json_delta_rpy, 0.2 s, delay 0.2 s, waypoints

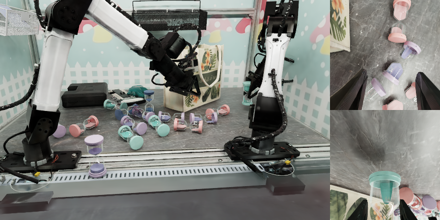R 357 -420 73, 6 44 -90, -100 6 -4, 38. L 251 -148 114, 30 -65 -70, -80 -57 18, 56. Camera -560 28 346, 94 -9 -34, -9 -100 0

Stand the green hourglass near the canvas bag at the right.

{"right": {"position": {"x": -11.0, "y": 11.1, "z": -16.0}, "rotation": {"roll": 3.9, "pitch": 2.6, "yaw": -1.5}, "grip": 0.00}, "left": {"position": {"x": 1.2, "y": -40.3, "z": -25.0}, "rotation": {"roll": 1.5, "pitch": 4.5, "yaw": -4.6}, "grip": 0.60}}
